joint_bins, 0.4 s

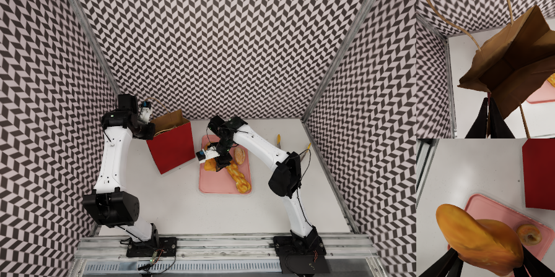R joints 41 127 128 -82 -20 -73, 310 40 154, -13 33 -93, 91 41 2, 69. L joints 5 91 104 -71 7 13, 380 315 289, 53 -7 -84, -16 -99 -2, 2. Camera -131 62 879, 63 1 -78, -1 -100 -1

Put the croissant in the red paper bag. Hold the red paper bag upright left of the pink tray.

120 126 148 127 102 148 146 145 125 126 116 154 174 2
